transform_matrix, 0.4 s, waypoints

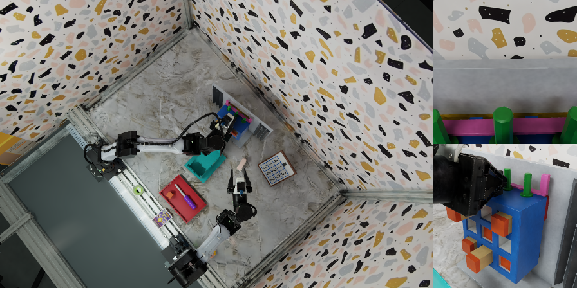R 415 -167 235, 62 78 -9, 78 -62 0, 47. L 545 22 229, 95 16 -26, 17 -99 2, 22. Camera 289 -169 1508, 10 12 -99, 76 -65 0
right matrix: 0.053 0.783 0.620 0.415 0.067 -0.622 0.780 -0.167 0.996 0.000 -0.086 0.235; gripper: 0.047
left matrix: 0.252 0.168 0.953 0.545 0.062 -0.986 0.157 0.022 0.966 0.019 -0.259 0.229; gripper: 0.022

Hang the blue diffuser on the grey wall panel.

right matrix: 0.056 0.784 0.618 0.415 0.076 -0.621 0.780 -0.167 0.996 0.003 -0.094 0.235; gripper: 0.048
left matrix: 0.250 0.168 0.954 0.545 0.064 -0.986 0.157 0.022 0.966 0.022 -0.257 0.223; gripper: 0.048
